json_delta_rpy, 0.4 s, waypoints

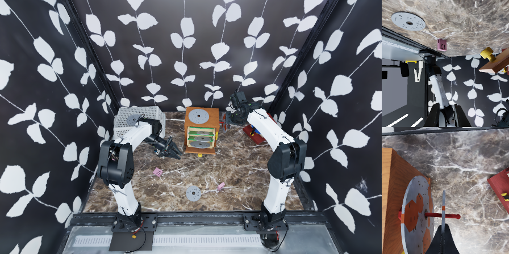R 467 -185 201, 51 3 -86, -3 -100 -5, 3. L 260 105 176, -29 -81 -50, 94 -34 0, 18. Camera -122 56 856, 64 -1 -77, -1 -100 1

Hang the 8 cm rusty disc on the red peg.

{"right": {"position": {"x": -3.9, "y": -25.2, "z": 4.2}, "rotation": {"roll": -2.9, "pitch": 0.0, "yaw": -2.2}, "grip": 0.00}, "left": {"position": {"x": -0.3, "y": -0.1, "z": 0.3}, "rotation": {"roll": 0.0, "pitch": 0.1, "yaw": 0.0}, "grip": 0.20}}
